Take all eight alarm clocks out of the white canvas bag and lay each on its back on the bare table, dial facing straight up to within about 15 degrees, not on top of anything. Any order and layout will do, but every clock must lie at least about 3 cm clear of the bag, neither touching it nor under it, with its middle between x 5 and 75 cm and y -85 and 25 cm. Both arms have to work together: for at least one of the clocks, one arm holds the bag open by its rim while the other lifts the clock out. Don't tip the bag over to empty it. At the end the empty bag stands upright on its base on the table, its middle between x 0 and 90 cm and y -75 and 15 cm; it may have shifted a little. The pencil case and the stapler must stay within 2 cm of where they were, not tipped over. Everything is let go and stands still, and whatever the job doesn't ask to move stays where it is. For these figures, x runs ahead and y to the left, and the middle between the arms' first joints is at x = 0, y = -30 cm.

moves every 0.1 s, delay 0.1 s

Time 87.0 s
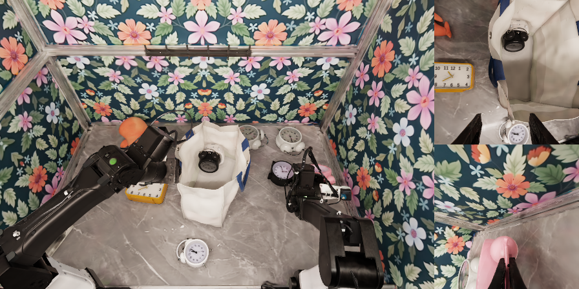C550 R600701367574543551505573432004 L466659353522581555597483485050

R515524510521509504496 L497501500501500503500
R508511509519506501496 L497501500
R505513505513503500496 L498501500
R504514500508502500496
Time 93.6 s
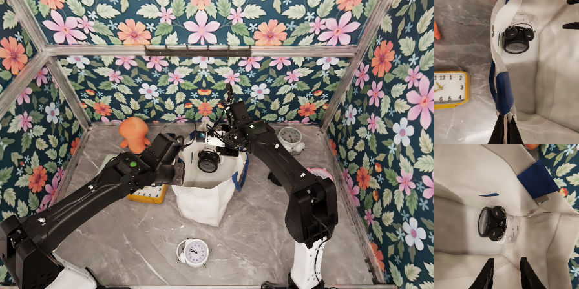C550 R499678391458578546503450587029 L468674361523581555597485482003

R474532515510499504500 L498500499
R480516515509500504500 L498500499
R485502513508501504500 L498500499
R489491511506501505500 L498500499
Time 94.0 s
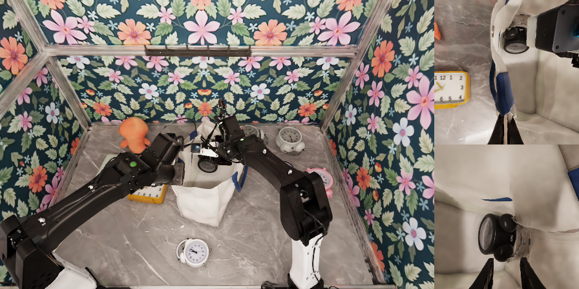C550 R495690393456576548501447585029 L468674361523581555597485482003

R491490507505501504500
R492493503503500503500
R493494502502500503500
R494496501
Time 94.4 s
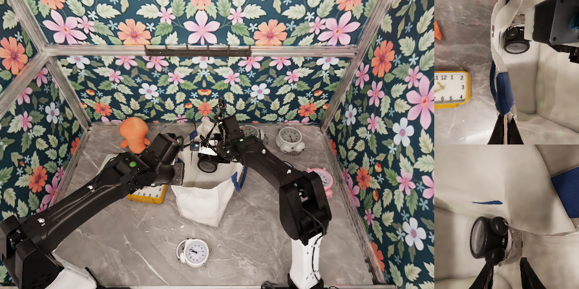C550 R494689395455573552502443582029 L468674361522581555597486482003

R495497500
R497498499
R498499499
hold
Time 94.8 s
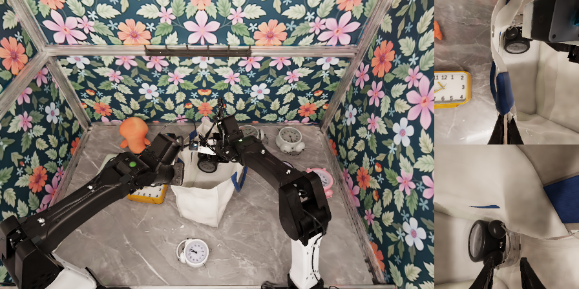C550 R492688395454572552503443582029 L467674361522581555597486482003

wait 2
R494504503500501500500
R489508507
R490517514
R495524521
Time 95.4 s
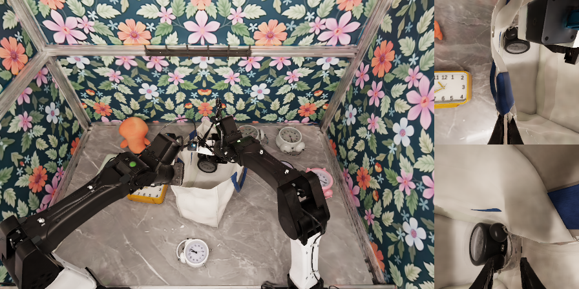C550 R490690395454572551504444582029 L467674361522581555597486482003

R501524525
R502520526502502500500
R502507522503501501500
R506506518503502499500
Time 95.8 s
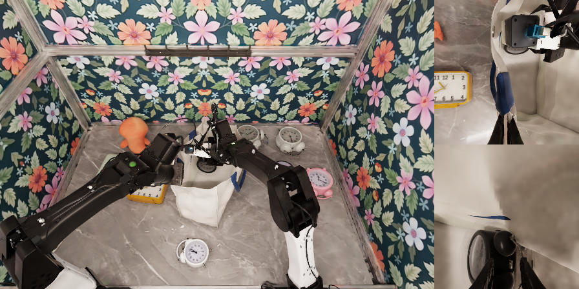C550 R487697398452572550503445583029 L467674361522581555597486482003

R510507513502503498500 L502500499
R512508511501503497500 L502500499
R512508511501503497500 L502500499
R512508510500503497500 L502500499
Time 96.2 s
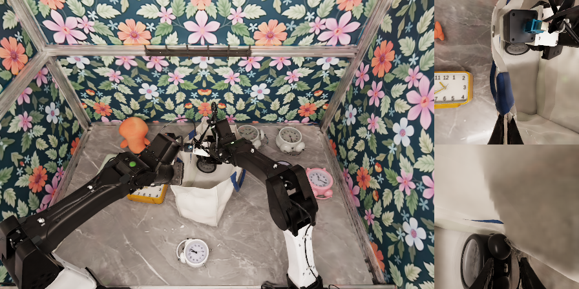C550 R487698400452571551504444583029 L467674361521581555597486482003

R508504507 L502500499
R501498503 L502500499
R498497500 L502500499
R498497499 L502500499
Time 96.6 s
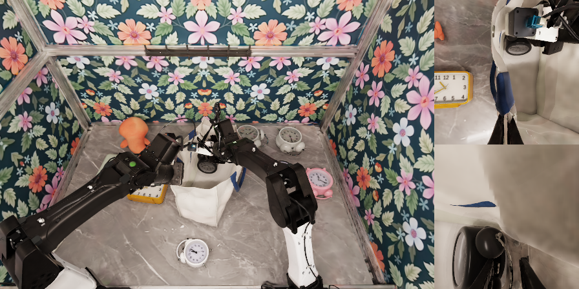C550 R490700403455572552505443582029 L467674361521581555597487482003

R498498499 L502500499
R499498499 L502501499
L502501499
L502501499
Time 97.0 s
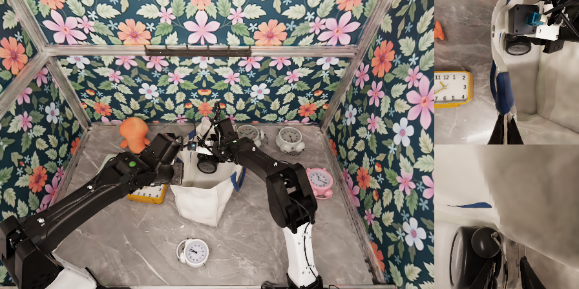C550 R490699403455572553505443582029 L467674361521581555597487482003

hold
hold
hold
hold
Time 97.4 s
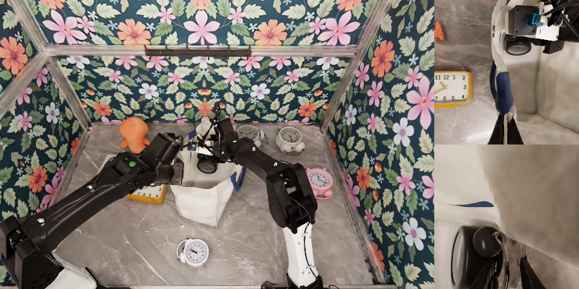C550 R490699403455572552505443582029 L467674361521581555597487482003

R499499500500500501470
R499499500500500501470
R499499500500500500488
R499500500
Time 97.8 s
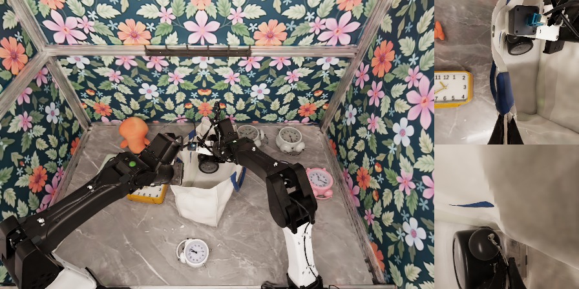C550 R490699403455572552505443582003 L467674361521581555597487482003

R500491500
R500481500
R502469497499501502497
R503458496498502505497
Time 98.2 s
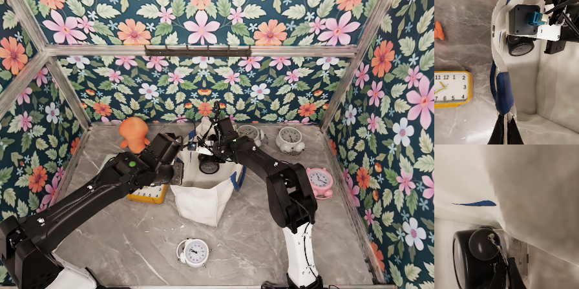C550 R490698402456574551504445584003 L467674361521581555597487482003

R507448491495504508497
R509438485492505512497
R513425479490506515497
R516415474489507518497
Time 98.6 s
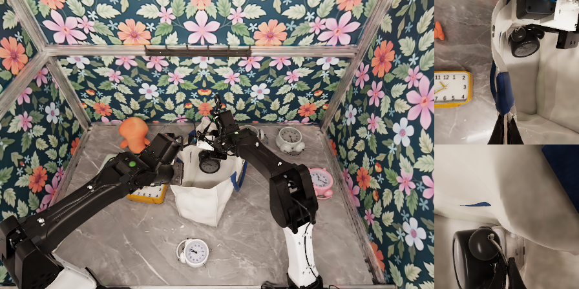C550 R492692400456577546508453588003 L467674361521581555597487482003

R516411469488507520497
R516413463486507520497
R516419459483507521497
R516424455482507521497
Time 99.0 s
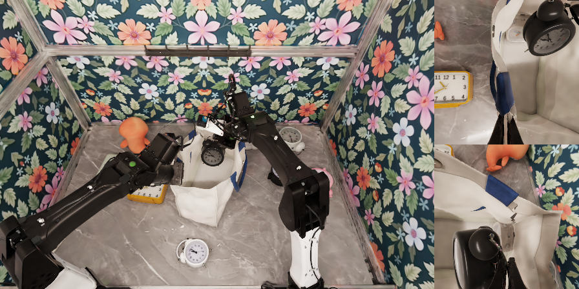C550 R498670396448575541523465591003 L467674361521581555597487482003

R516433454482506520497
R515438454483505519497
R508453463488503515497
R502467472493501511497
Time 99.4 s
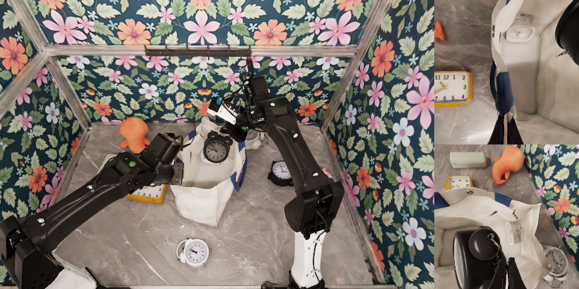C550 R504654388441573535534484592003 L467674361521581555597487482003

R498478479496499507497
R497481484498499506497
R497480487500499506497
R496480490502498506497
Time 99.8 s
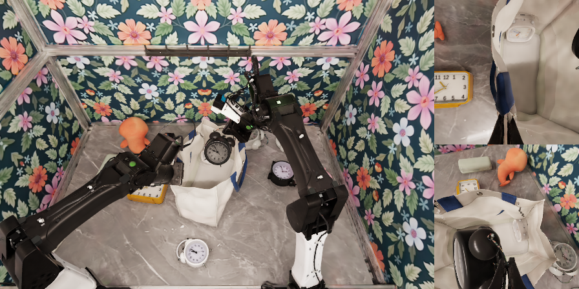C550 R505652384439573531537492593003 L467674361521581555597486482003

R497481491503498505497
R498483493503499504497
R499489496502499502497
R499497500
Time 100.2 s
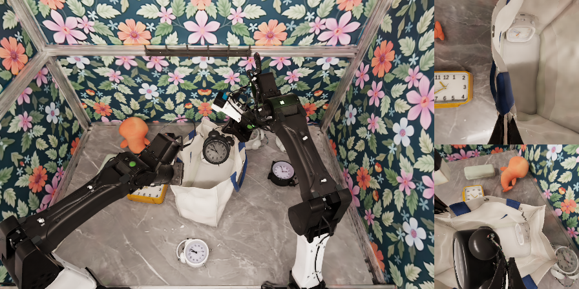C550 R505647382436570531536491593003 L467674361521581555597486482003

R500503503
R500505503
R500506503
R500505502
R500506503
R500506503
R500505503
R500505503
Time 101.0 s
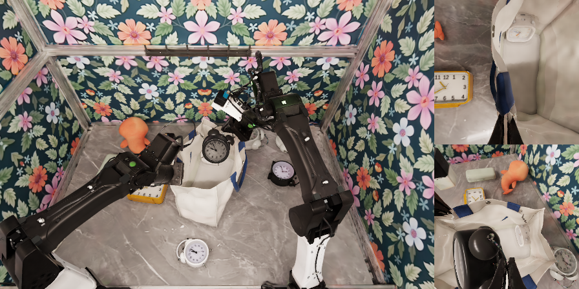C550 R505646381435569532536491593003 L467674361521581555597487482003

R500504502
R501503501
hold
hold
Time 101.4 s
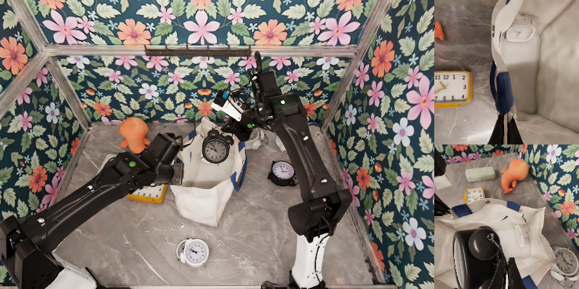C550 R504646382435569531535492593003 L467674361521581555597487482003

R506491492496502503497
R511480484493504507497
R522467466486507513497
R531457450481509518497
R538465432479509520497
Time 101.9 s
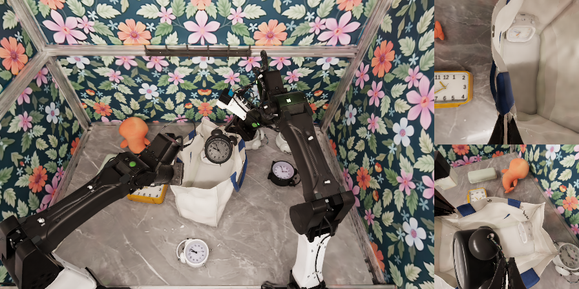C550 R509644379433569529540500592003 L467674361521581555597487482003

R540475419479508520497
R537502416478506518497
R533521424479504516497
R528542438480503514497
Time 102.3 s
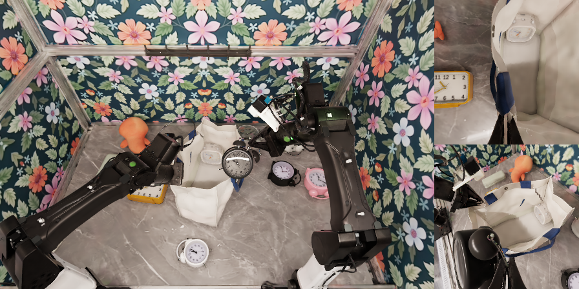C550 R525640358427564525550524583003 L467674361521581555597487482003

R524553448482501512497
R519560456484499510497
R516561462486498508497
R514564467487497507497
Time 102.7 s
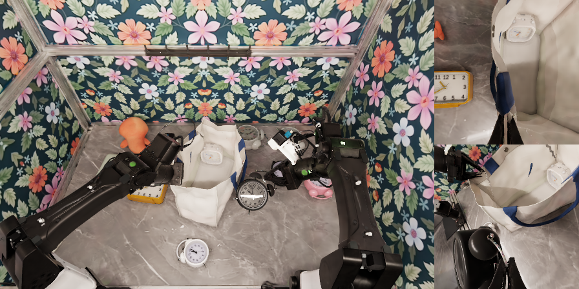C550 R536660344424563516553544573003 L467674361521581555597487482003

R513565471488497506497
R512568475488497505497
R513571479486497504497
R513576482485496503497
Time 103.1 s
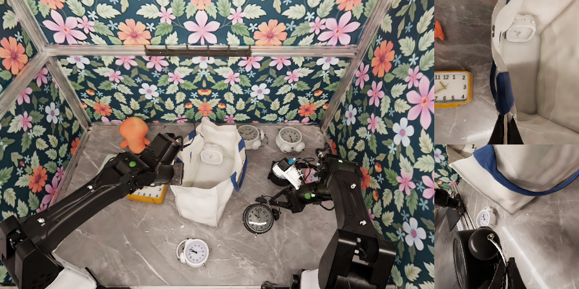C550 R542682337422562507551556565003 L467674361521581555597487482003

R513578482485496501497
R509569484487496500497
R506559485489497500497
R502544488493498500497
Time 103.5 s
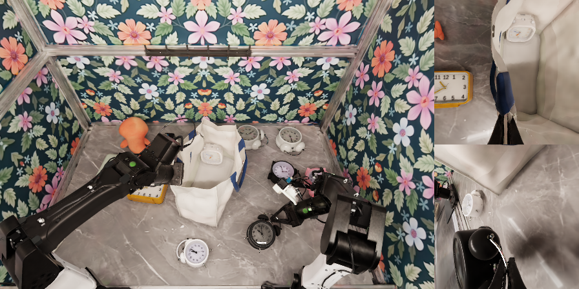C550 R547707334422562496549566558004 L467674361521581555597487482003

R500534488495499501497
R498525488496499502497
R497519488496500503497
R497512487495500503507
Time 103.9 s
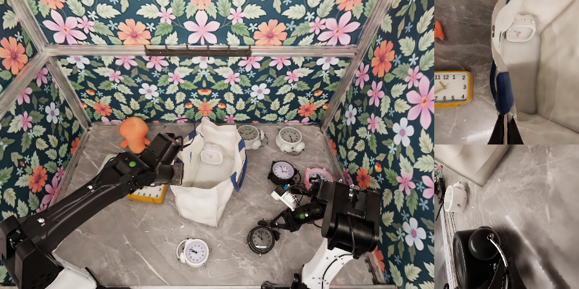C550 R548719335423563495549564559004 L467674361521581555597486482003

R497506486494500503500
R498505489495499502514
R499505490495499502506
R499503489495499502522
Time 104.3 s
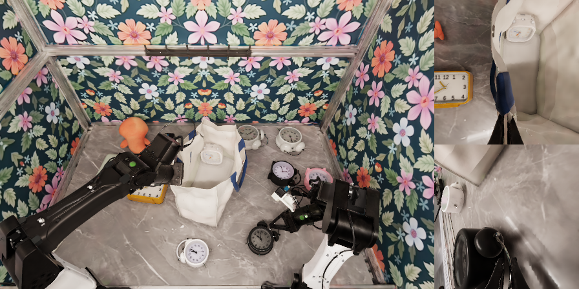C550 R548720336422562496549565558011 L467674361521581555597486482003

R498499488494499502516
R498498487494499502511
R497498487494499502500
R497498487494499502500
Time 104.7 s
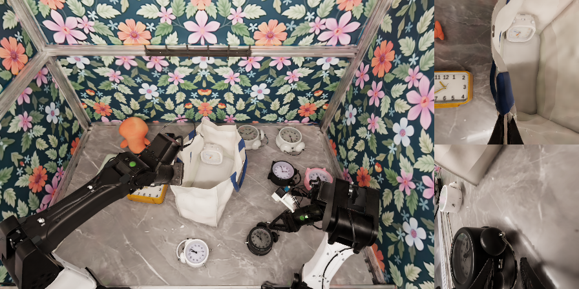C550 R549721336422562496549565558029 L467674361521581555597486482003

R497498487494499502500
R497498487494499502500
R497499489494499502500
R498500491495499501500
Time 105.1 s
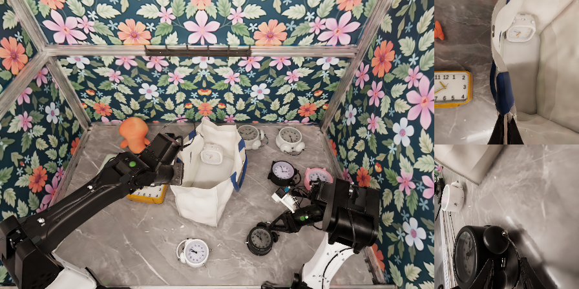C550 R548721335421561495548566558029 L467674361521581555597486482003

R498501493496499501500
R499500495
R499500497
hold
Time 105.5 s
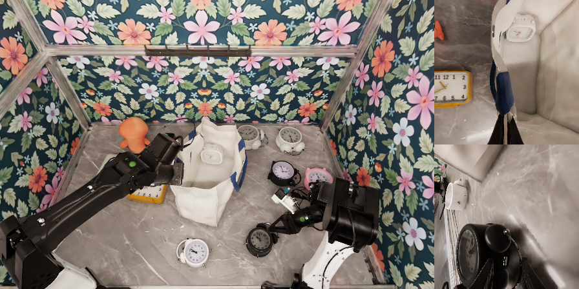C550 R548721333421560492547569556029 L467674361521581555597486482003

hold
R506499500
R513497501
R521492502
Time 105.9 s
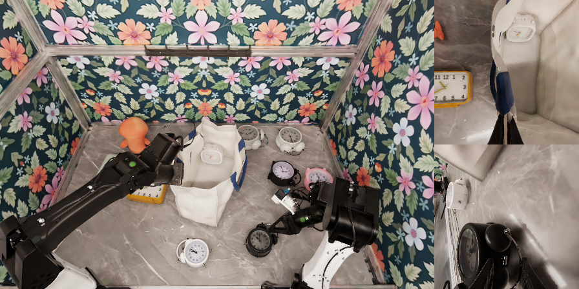C550 R549721332420560491546570555029 L467674361521581555597486482003

R526488506
R527477506503499499500
R525469503
R516454504504497497500
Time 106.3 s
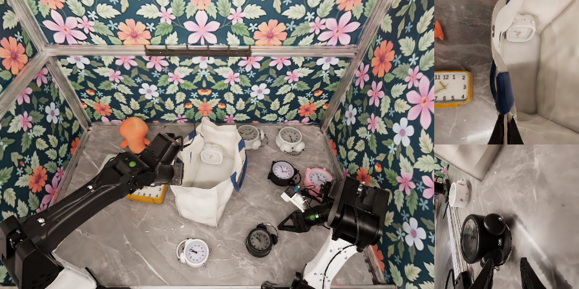C550 R558716334420560493547570554029 L467674361521581555597486482003

R508442506507495495500
R493429515514494490500
R481421522518493487500
R469422527520492486505
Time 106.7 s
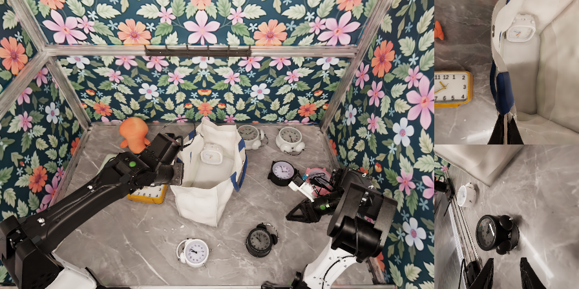C550 R559701338425565496549561562029 L467674361521581555597486482003

R464425532519494487505
R461430536518495487508
R459433539518497487505
R458436542520497486507
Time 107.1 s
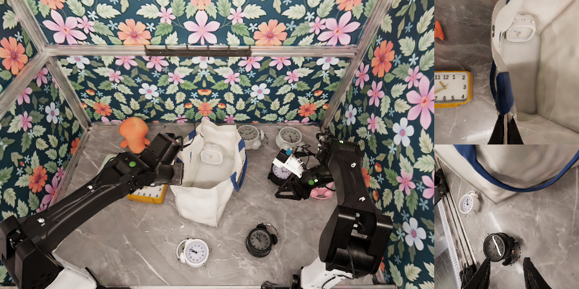C550 R547678347435576502546538580037 L467674361521581555597486482003

R457439543521497486505
R454447549522496484507
R452457555522495483505
R449479560523492480508
